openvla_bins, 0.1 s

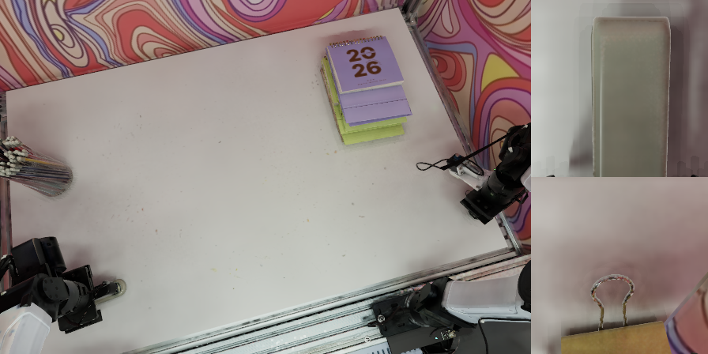R 507 64 781, 31 38 88, 78 -62 -1, 66. L -376 257 720, -16 35 92, -37 -89 27, 67. Camera 790, 0 -29 -96

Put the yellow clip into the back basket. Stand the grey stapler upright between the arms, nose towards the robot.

128 128 128 128 128 128 154 128 128 128 128 128 128 140
